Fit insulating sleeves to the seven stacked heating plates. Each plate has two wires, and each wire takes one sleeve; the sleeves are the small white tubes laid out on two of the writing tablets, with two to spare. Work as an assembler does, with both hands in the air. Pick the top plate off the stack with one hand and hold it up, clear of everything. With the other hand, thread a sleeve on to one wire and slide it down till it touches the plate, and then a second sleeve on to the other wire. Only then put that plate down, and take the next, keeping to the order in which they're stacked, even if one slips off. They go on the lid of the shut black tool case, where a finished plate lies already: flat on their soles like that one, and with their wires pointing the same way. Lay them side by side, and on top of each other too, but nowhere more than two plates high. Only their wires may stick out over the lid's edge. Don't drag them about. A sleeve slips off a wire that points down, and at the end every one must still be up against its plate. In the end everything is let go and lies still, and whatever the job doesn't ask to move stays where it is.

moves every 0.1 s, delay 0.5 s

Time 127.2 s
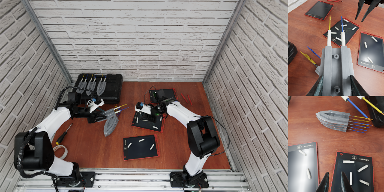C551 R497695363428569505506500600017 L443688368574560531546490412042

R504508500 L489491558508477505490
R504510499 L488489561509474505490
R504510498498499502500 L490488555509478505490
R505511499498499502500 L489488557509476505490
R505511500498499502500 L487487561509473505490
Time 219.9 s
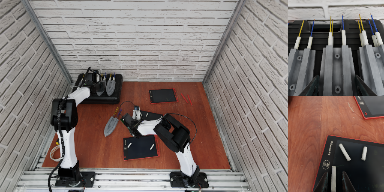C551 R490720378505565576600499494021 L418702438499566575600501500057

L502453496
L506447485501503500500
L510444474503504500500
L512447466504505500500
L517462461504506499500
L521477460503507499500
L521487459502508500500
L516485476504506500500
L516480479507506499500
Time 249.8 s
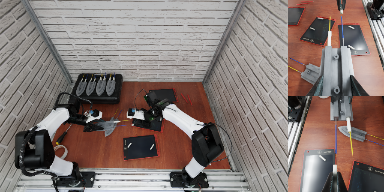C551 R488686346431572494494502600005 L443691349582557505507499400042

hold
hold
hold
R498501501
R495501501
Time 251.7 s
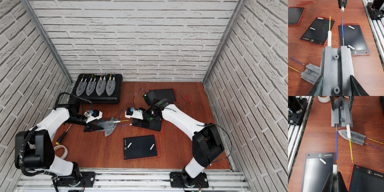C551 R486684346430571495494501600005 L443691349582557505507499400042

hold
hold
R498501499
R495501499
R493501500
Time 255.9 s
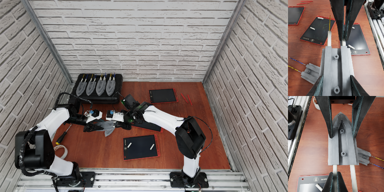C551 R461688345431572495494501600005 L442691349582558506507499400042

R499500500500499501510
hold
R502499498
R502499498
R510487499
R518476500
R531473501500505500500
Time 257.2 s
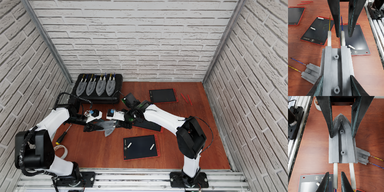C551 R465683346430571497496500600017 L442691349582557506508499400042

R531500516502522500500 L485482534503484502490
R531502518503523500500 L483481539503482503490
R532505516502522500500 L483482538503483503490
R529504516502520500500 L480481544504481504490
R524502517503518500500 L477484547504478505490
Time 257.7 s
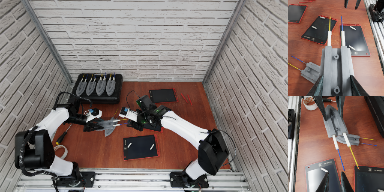C551 R482680344431571514521501598017 L441690352581557509515495401042

R521503515503515500500 L477488544503480506490
R521505514503515500500 L475491548503478506490
R522505514503516500500 L473492552504477506490
R520503513503514500500 L475494549504479506490
R521504515503515500500 L472496553504478506490
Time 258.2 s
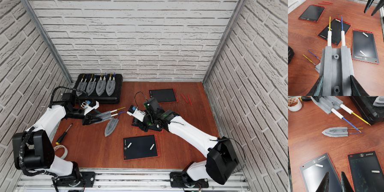C551 R490682348436571529541501591017 L437684363578557525536492407042

R521505516503516501500 L471495556505476507490
R520505515503515500500 L472494553506478507490
R520505515503515500500 L470492555506476507490
R520504516504515501500 L469491558507475507490
R519504515504515501500 L470490555507477507490
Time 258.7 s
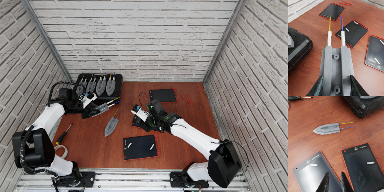C551 R494684351439571536551500586017 L432684373571560537553489416042

R521505515504516500500 L469489557508476507490
R521505517504516501500 L468488559508475508490
R520504516504515501500 L470486555509477508490
R521505516504516501500 L469486557509476508490
R520504516504516500500 L469485558508475507490
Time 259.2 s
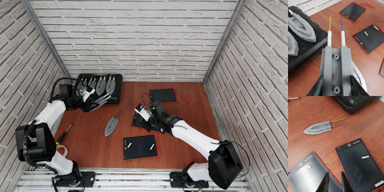C551 R499688355445571544562500578017 L425686388558564551573488433042

R519504515504515500500 L472484554509477507490
R521505515504516500500 L470484556509475508490
R522507516503516500500 L468484557509474508490
R521507514503515500500 L470482554510476508490
R522507515503516500500 L467484556510475508490
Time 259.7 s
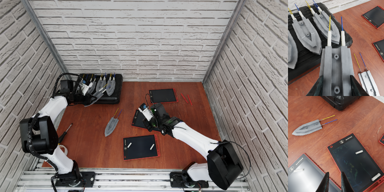C551 R502691358451570551572500570017 L417687402542568560587489452042

R522510515503516500500 L466487555510473508490
R521510514502515499500 L469486552510476508490
R522511515502516499500 L469491551510477507490
R522512515502516499500 L468495551510477507490
R522511514502515499500 L470494547510480507490
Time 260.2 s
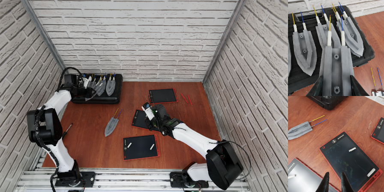C551 R506693362457569558580500560017 L411689416525571566596492472042

R523513514502517499500 L471496545511484507490
R525513516503518499500 L473496542511488507490
R527515517503520499505 L477492536512491507490
R529515517503521499505 L480490530512492507490
R529513518503521500500 L484488523512493507490
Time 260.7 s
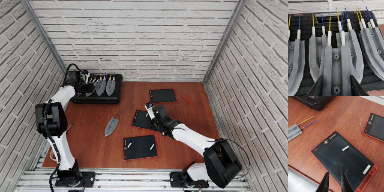C551 R510697365464569563587500550017 L405696428510573568599494491042

R529512518503521500500 L484490520511493507490
R529513518503521500500 L484492519511493507490
R529514516503521499500 L484494518510493506490
R530515515503521499500 L484495517509493506490
R531514516504522499500 L485497516509493506490
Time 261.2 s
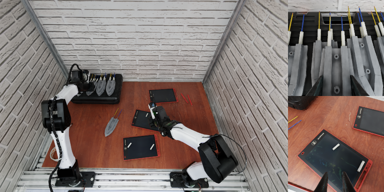C551 R516702370475569568594500534021 L403700434508572569600494494042

R530515515504522499500 L485498515508493506490
R530515514504522499500 L485500514508493506490
R529515513504522499500 L485501513507493506490
R529515512504522499500 L485502513507493506490
R526515510504520499500 L485503512506494506490
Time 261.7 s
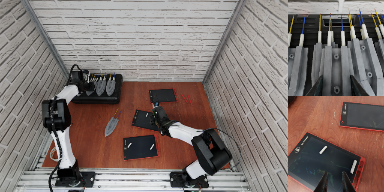C551 R521707375487569571598500518021 L403700435508571570600495494042

R522512508504518499500 L485504512505494506490
R519509507505516499500 L485504511505494506490
R517503506505513499500 L486504511505493506490
R515502505505511499500 L486504510505493506490
R514502504504510498500 L486504510504493506490
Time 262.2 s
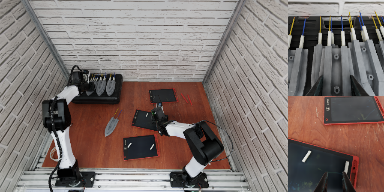C551 R526715379500569572600500500021 L403700435508569572600495494042

R514505503504510498500 L485505510504493506490
R514507503503511498500 L485505509504493506490
R514506503503511498500 L486505508503494506490
R513503503503509498500 L488503505502495505490
R511498503504507498500 L491502503501496504490
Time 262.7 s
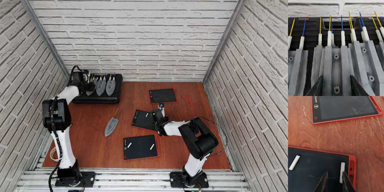C551 R528718380507568573600501490021 L403700436508568573600495494042

R510495504504506498500 L493502501501497503490
R510495503504506498500 L493502501500497502490
R510496502504506497500 L495501500
R510496503504506497500 L496501500
R508497502503504497500 L497501500
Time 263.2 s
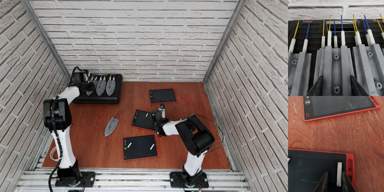C551 R530722380511568572599501485021 L401701438504566575600498497042

R506499500501503498500
R504500499
R502501499
R501502499
R501502498
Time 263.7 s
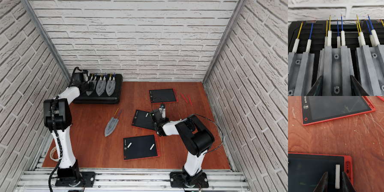C551 R531721381514566574598500481021 L400702438501565576600500498042

R500502498
R500502498
R500502498
R500502498
R500502499
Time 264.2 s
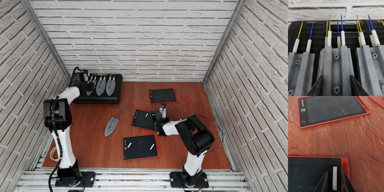C551 R532720381516565574598499479021 L400702439501565576600500499042

hold
hold
hold
L500500499500500500514
L500499499
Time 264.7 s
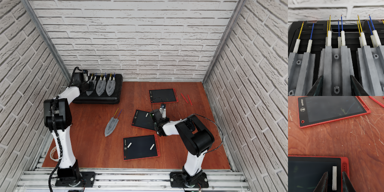C551 R532720381516565574598499479021 L400702439500566575600500499042

L501499499500500500516
L501498500
L501498500
L501498500
L501498500
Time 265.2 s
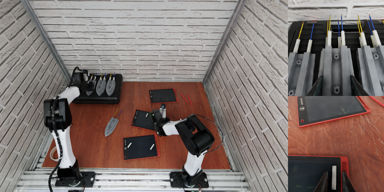C551 R532721381517566574598499479021 L400702438500566575600500499054

hold
L501491500
L501485500
L501469499
L502453498
L509447489503502500500
L517446478505504500500
L522450470505505500500
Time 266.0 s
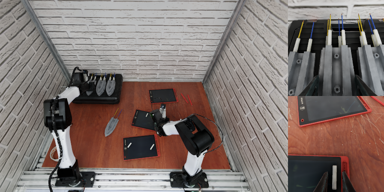C551 R532721381516566574598499480021 L400702438500567575600500499057

L526460466505506500500
L530470466506507500500
L533479464505507500500
L533480466506507500500
L532476469509507500500
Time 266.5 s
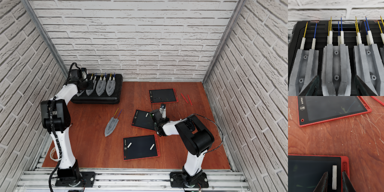C551 R532721381516566573598499480021 L400693432500569572600500500057

L530474470510507500500
L529477471511506500500
L529481472511506500500
L528486473510506500500
L527492474510506499500
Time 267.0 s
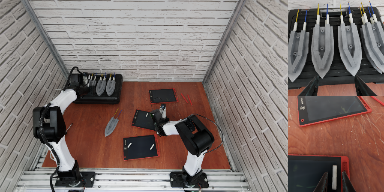C551 R532721381516566573598499480021 L410692415505572569600500493057

L526495475510506499500
L525498476510505499500
L526499478510505499500
L525500479511505499500
L524501480511505499500
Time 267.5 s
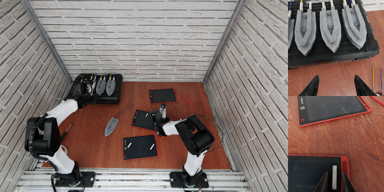C551 R532721381516566573598499480021 L420694400510572569599500486057

L523502480511505498500
L524502481511505498500
L524501482511505498500
L525501481511505497500
L524502482511505497500
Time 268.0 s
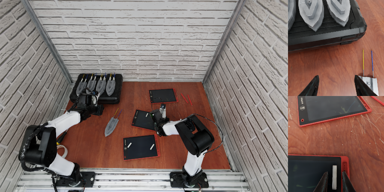C551 R532721381516566574598499480021 L428705384514573567598500479057

L523501484511504497500
L518495492510503497500
L516491496511502497500
L514489498511502496500
L515491495510502497500
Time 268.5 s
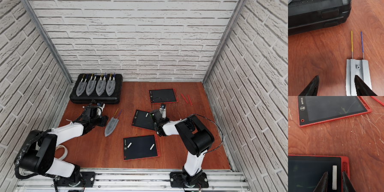C551 R532721381516566574598499480021 L436715371519573566596501472057

L513491496509502497500
L512489499509502497500
L511488501509502496500
L510489501508502496500
L511490500507502497500
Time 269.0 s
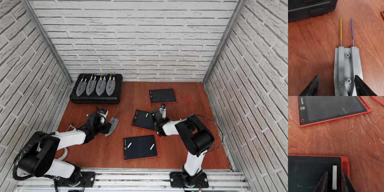C551 R532721381516566574598499480021 L440720365520571567595501470057

L511491500507502497500
L510491500507502497500
L508491501506501497500
L507490503506501497500
L507489504506501497500
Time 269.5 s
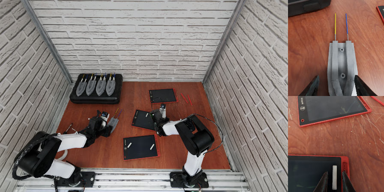C551 R532721381516566574598499480021 L442721363522570568595501468057

L506489504506501498500
L506490503506501498500
L506490503505502498500
L505491503505501498500
L504492503504501498500
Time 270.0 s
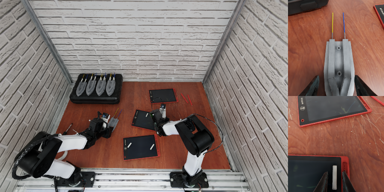C551 R532721381516566574598499480021 L443721362522569569595501469057

L503494502503501499500
L501496501
hold
hold
hold
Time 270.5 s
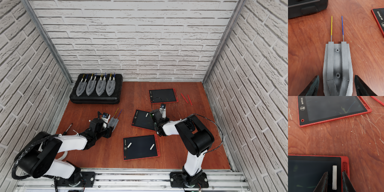C551 R532721381516566574598499480021 L444720363524567571595501468057

hold
hold
R500502499 L502504504
R499504499 L504507509
R500504499 L503506509
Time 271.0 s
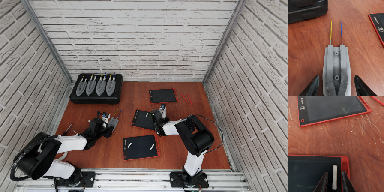C551 R532721381516566574598499480021 L444719363524565572595501468057

R500505498501501500500 L504506510
R500504498 L505502512
R500505498 L505503513
R500505497 L505504512
R501506496 L504503511
R501506496 L504503510
R501507496 L504503509
R502506495 L503501507
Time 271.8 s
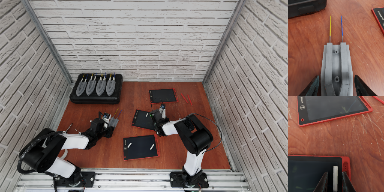C551 R532722382516566574598499480021 L445724364523567570595501468057

R502505495 L502500506
R502504494 L502499505
R502504494 L501501504
R502504494 L501502504
R502503495 L501502503
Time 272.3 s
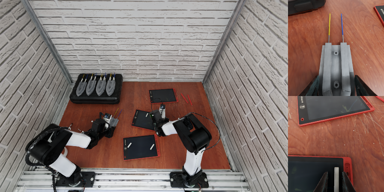C551 R531723382516565574598500480021 L445726365524566571595501468057

R502502497 L501501503
R502501499 L501499503
L501499502
hold
hold
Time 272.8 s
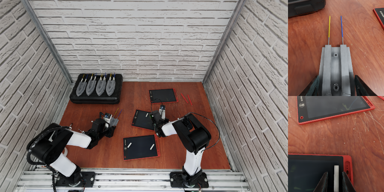C551 R531724381516565574598499479021 L445726366524566572595501468057

hold
R500501500499500500492 L500501500499500500488
R500503500499500500492 L500501500499500500488
R500503500499500500482 L500501499499500500460
R500503499499500500486 L499502498499500500460
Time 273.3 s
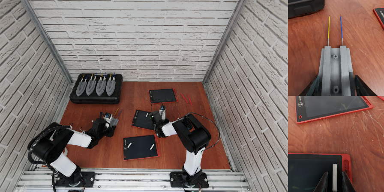C551 R532724381517565574598499479021 L446725366524565572594501467057

R501503499 L499503498499500500460
R501502499 L499503498499500500460
R501502499 L499503498499500500460
R500492499499496499496 L499492498
R500482499499493499496 L499482498
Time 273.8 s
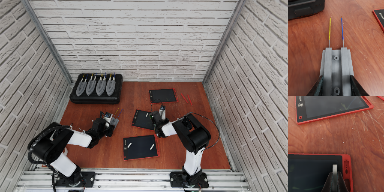C551 R532724381517565574598500478005 L446725367524565572594501467042

R498473498498485499496 L499475496499507500490
R495465498499478500496 L500469498501513499490
R492463497499473500496 L502465499504520497490
R488468494498470499496 L506465498505525497490
R481473489497467498496 L509465494505528497490
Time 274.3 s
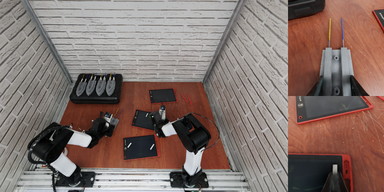C551 R532724381516565574598499480005 L446725366524566571594501467042

R478475486497467498496 L511465492506530497490
R476477483497466498496 L512464489506531496490
R475477482498467498496 L511465487506531496490
R474477482499467499496 L511465485506532496490
R472474483499467500496 L511465483506532495490
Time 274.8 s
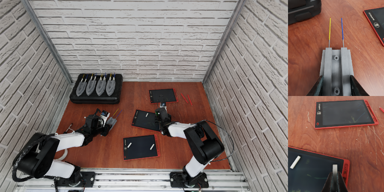C551 R529711379494566575600499509005 L442716364539568562586498449042

R471471484500467501496 L510466481506533495490
R470468485501467502496 L510467479506533495490
R471469483502466502496 L509467478506533495490
R472470481501466502496 L509470476505532494490
R472470480501467502496 L508473474503532494490
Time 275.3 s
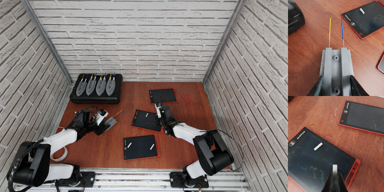C551 R523707373473570566592497540005 L442709361557566549568496427042

R472468480501467502496 L507474471502532494490
R472469479501467502496 L507473470502531493490
R472471477500466502496 L506472470501531492490
R472475475499466502496 L507477473500523492490
R473479473498466502496 L508482478500515493490
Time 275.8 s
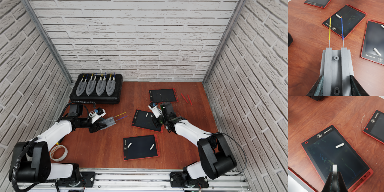C551 R513700367451572549570498572005 L441699356572563528537499407042

R474481472497466502496 L509486481499508493490
R472480471497466502496 L508487487499504493490
R470479471497465503496 L508487491499503493490
R471480471497467503496 L508487492499502493490
R479484474497474503496 L507488494499501494490
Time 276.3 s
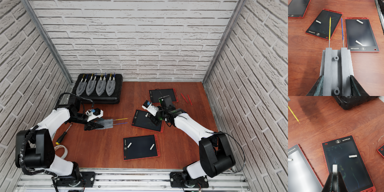C551 R506692364439572533545497589005 L441694352578562509511501401042

R481486477497479503496 L505490497500500496490
R483488480497483504496 L503493499
R482487484497486504496 L501495500
R483487485497488504496 L500498501
R487487487497490505496
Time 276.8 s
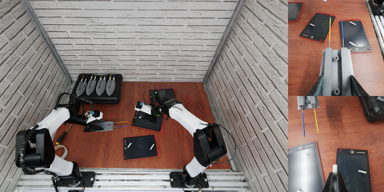C551 R497688359433574509512498599005 L442693349580559505507498400042

R488487489498492505496
R488489490498494505496
R486488491498495505496
R485488492498495505496
R487488494498496505496
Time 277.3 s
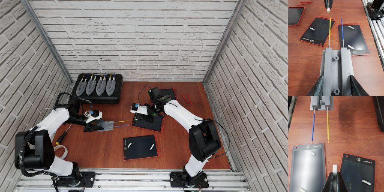C551 R492687356434575500499499600005 L443691348582557505507499400042

R490487495498497505496
R493487495498498505496
R493487495498498505496
R493487495498498505496
R493487495499497505496
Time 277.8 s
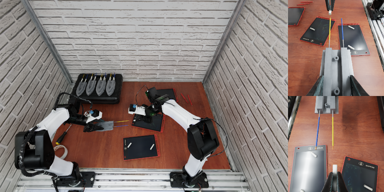C551 R490688355434575497496500600005 L443691348582557505507499400042

R494489495499498505496
R497492495498498503496
R499495496
R500496497
R501499499
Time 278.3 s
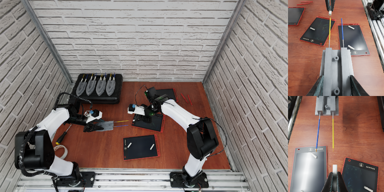C551 R489686355432574497495500600005 L443691349582557505507499400042

hold
hold
R498501501
R495502501
R494503501
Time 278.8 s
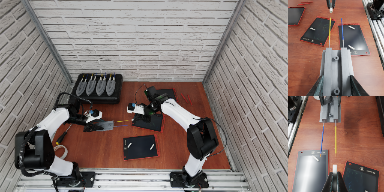C551 R488685354431572494494502600005 L443691349582557506507499400042

R492504502
R492505505
R492505506
R494505507
R496504507
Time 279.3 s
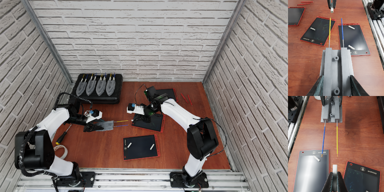C551 R487685353431572493493502600005 L443691349582557506507499400042

R498503507
R498504506
R498504506
R498503506
R500503504
